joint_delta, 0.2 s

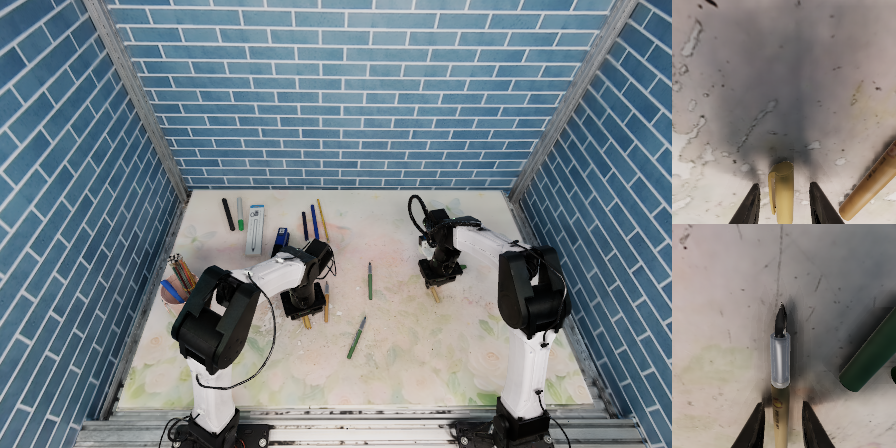R joints 13 120 87 -57 0 0, 383 -221 19, 0 0 -100, 21 -98 0, 24. L joints -29 109 70 -51 1 -49, 291 138 20, 0 -1 -100, 32 -95 1, 34. Camera -120 73 888, 64 -2 -77, -1 -100 1

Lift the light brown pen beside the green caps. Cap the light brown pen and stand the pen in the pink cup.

R504507497509503507499 L505503488517500501501
